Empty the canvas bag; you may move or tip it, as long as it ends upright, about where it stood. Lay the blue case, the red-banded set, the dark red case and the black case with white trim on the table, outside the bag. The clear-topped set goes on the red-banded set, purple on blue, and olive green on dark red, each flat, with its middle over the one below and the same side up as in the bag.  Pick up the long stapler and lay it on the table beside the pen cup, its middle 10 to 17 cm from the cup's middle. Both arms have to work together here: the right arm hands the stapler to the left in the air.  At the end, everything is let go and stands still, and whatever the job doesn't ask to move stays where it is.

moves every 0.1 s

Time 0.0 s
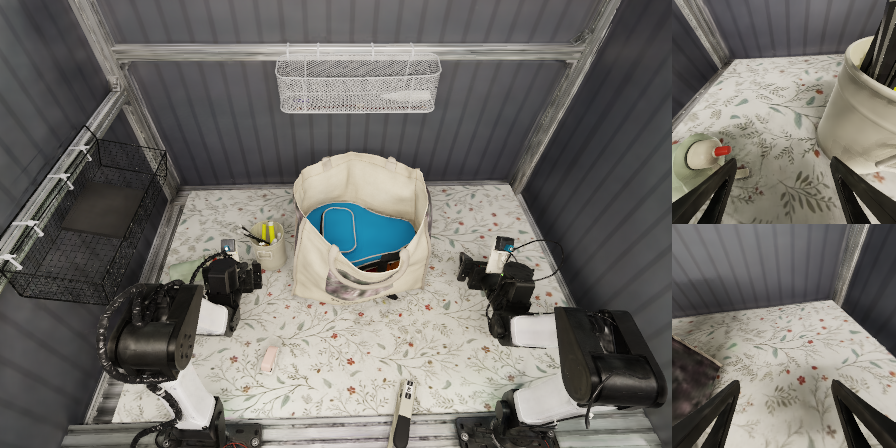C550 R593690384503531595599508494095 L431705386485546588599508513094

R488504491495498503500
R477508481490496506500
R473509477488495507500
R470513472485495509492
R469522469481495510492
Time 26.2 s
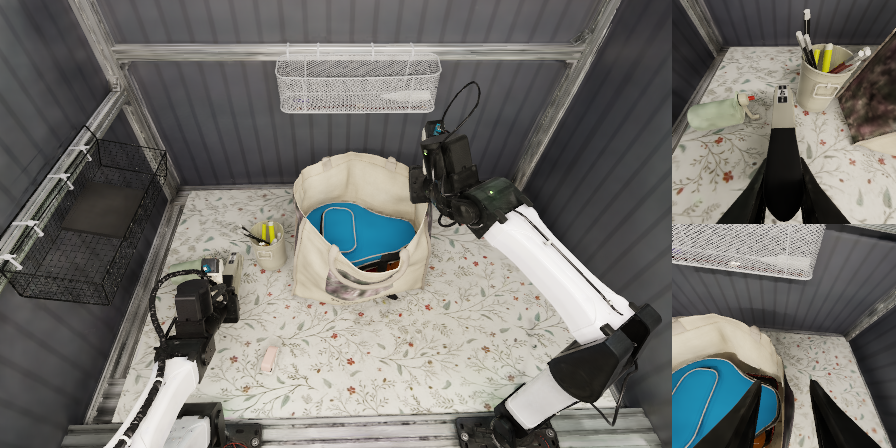C550 R547626393502549587599489504051 L434690358499556583600500502027

hold
R500510499494501500500 L499508499
R500521498489501500500 L499515499
R500531498484502499500 L499520499
R500540496481501499500 L500519500
R499536494483501500500 L500510502
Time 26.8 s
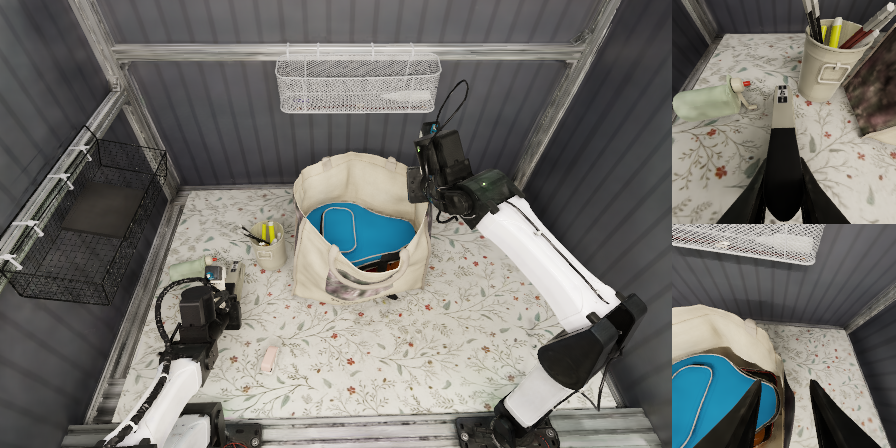C550 R548630394505556583599488503051 L434697357499559581600500502027

R499532492485500501500 L500506504503500501490
R499526492487500502500 L500505505504500501490
R498523493488500502500 L500506504
R498519494490500501500 L500505502
R497517494491500501500 L500503503
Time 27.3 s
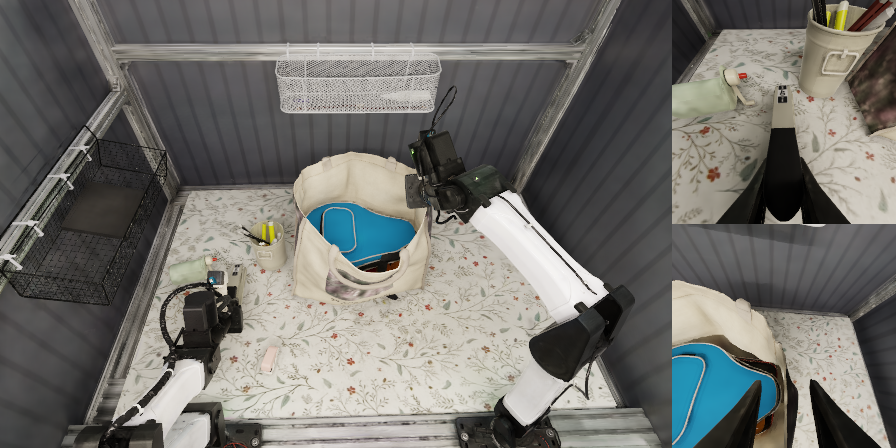C550 R548637393506566575599488503051 L434701357499558582600500502027

R498516493492500501500 L500502503
R498515494492500502500 L500505503
R498514494493500501500 L500505501
R498512495493500501500 L500504501
R498511495494500501500 L500502502
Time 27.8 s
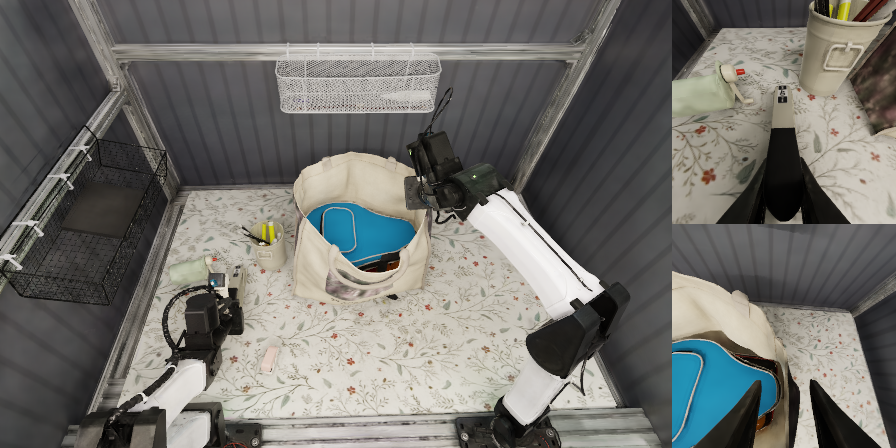C550 R548639393507568573599488503051 L434703357499557582600500502027

R498510495495499501500 L500500502
R498510494495499501500
R499509495496499501500
R499508496496500501500
R498508496497500500500
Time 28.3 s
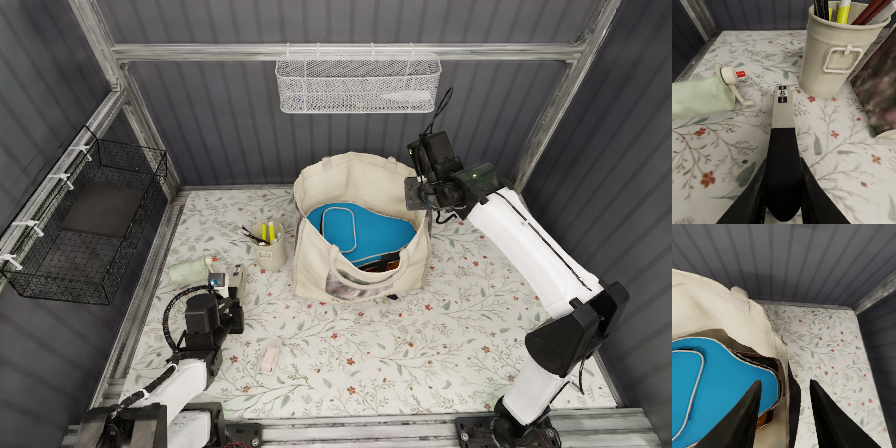C550 R548640393506570571599489503051 L434703358499556583600500502027

R498507497
R499505498
R500505498
R500505499
R499504499
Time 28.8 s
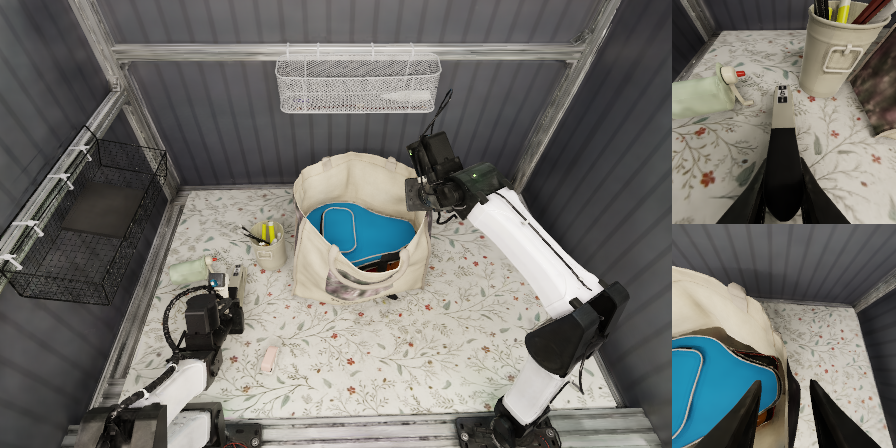C550 R548641392506571570599489502051 L434703358499556583600500502027

R499503500
R499503500
R499502500
R499502500
hold
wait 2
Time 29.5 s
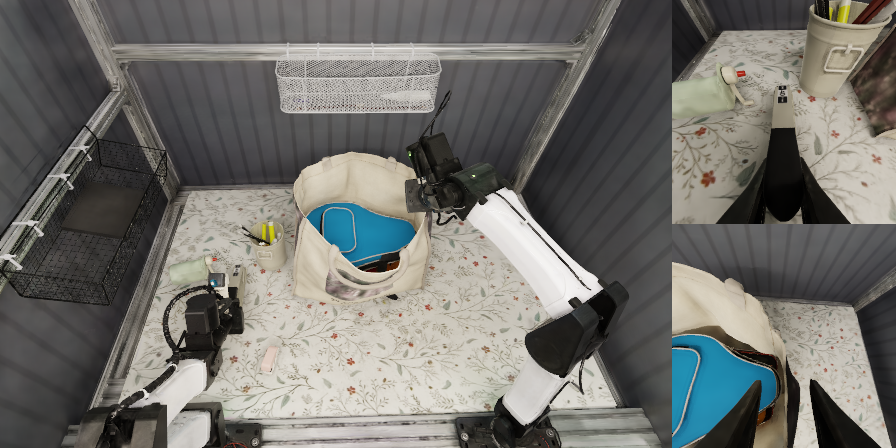C550 R549641392507571570599488502051 L434703358498556583600500502027

R499500501500499500460 L499501500500500500535
R499500501500499500460 L499501500500500500535
R493500500500497502468 L500501500499500500530
R488502495498494503486 L501509495495500499500
R490502495498496504488 L501512493493500499500
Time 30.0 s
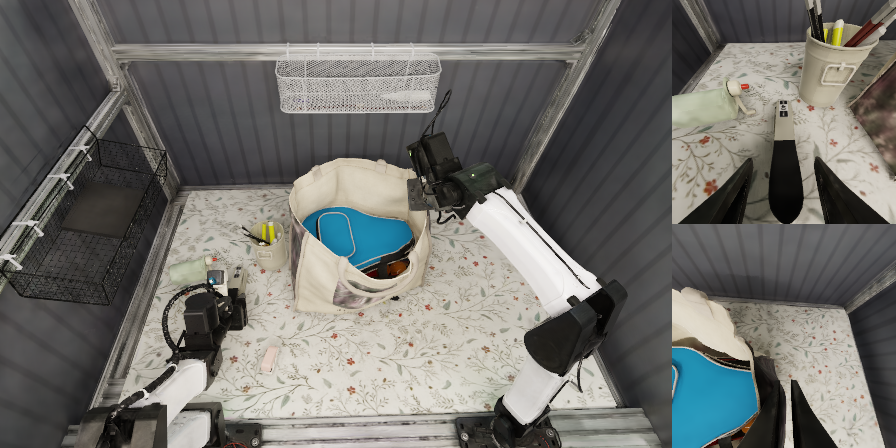C550 R551641393512569571599484499013 L434701359498552586600500502061

R491502495498496504488 L500512493494500499500
R491502495498497504488 L501511494494500500500
R496502486498499504490 L501497492496500500500
R501502477498502504490 L501484489
R504502466498503504490 L499470489
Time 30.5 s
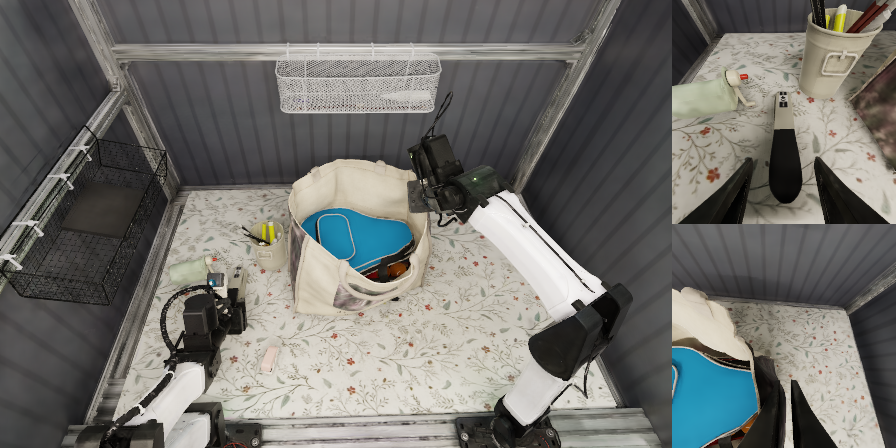C550 R551641391510568572599485500013 L434699357498555584600500502061

R506502460497505504490 L500466488
R510502454497507504490 L499473485496500500500
R513502452497509504490 L499479482493500500500
R516501451498511504490 L498475484493500500500
R518501452498513504490 L497469487494500500500
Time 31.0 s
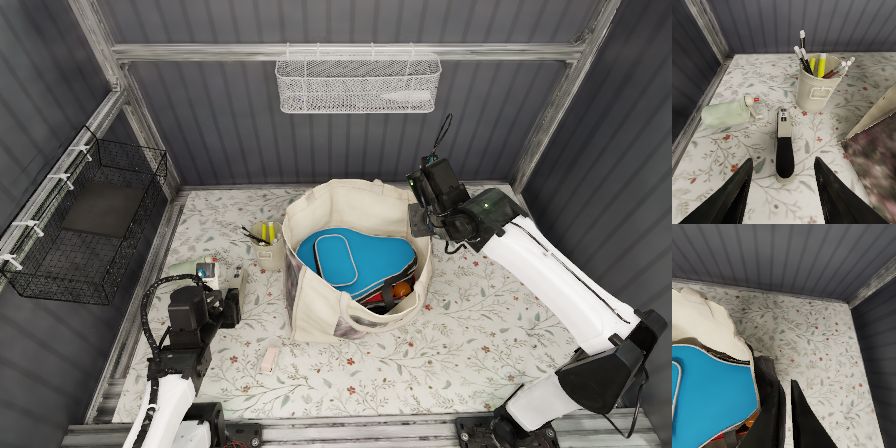C550 R549641375508569572599484504013 L434683354498553585600500502061

R519500465498513504490 L497478491495500500500
R519500472499513505490 L495477493496501500492
R518499476499513505490 L494475495496501499492
R518499475499513505490 L493467497498502499495
R517499477499512505490 L494459499
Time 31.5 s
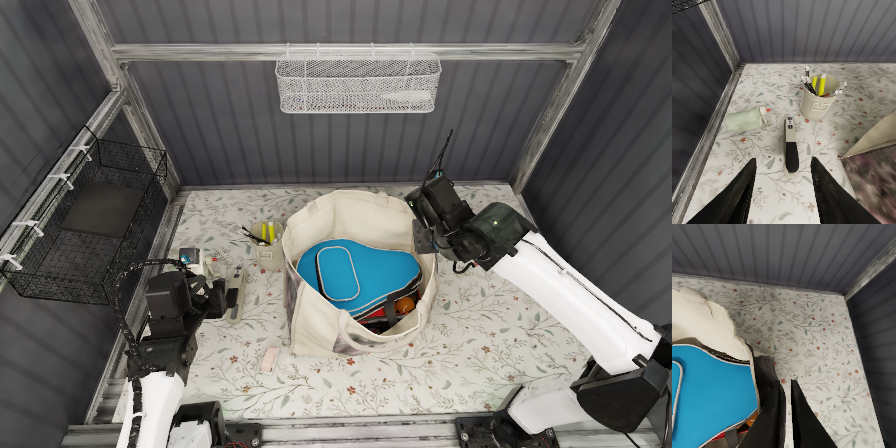C550 R550641367510570571599484501013 L430671352496553585600500504054

R516499481499511505490 L496462499499503500500
R515499484499510505490 L496463498498503499500
R515499488500510505490 L499476498498503499500
R514499490500509505490 L497475497498503499500
R514499492500509505490 L497473496498503499500
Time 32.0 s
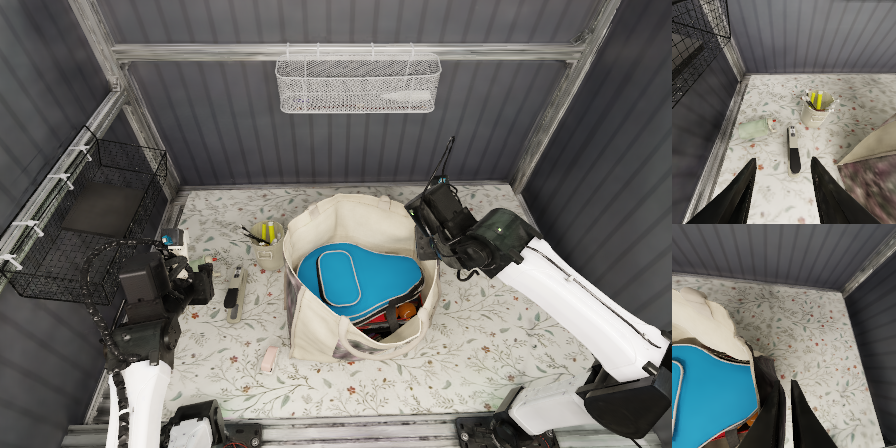C550 R551641363511569571599484500013 L427655352496553585600500504054

R513499493499509505490 L495462497
R513499494499509505490 L495456496501503500500
R513499494499509505490 L496459495501503500500
R512499494500509504490 L497466494500503499500
R510499495500508504490 L500478495498504499500
